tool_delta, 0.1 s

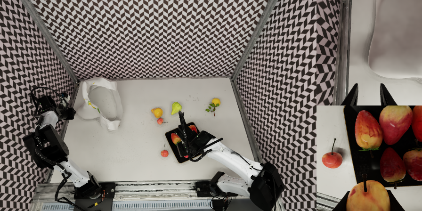R 119 874 289, -14 97 20, 95 7 30, 47. L -530 875 516, -1 81 59, 100 1 0, 32. Camera 978, -2 84 54, 100 2 0

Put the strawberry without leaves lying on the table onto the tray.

R509492495506503493455 L507504490498504500501
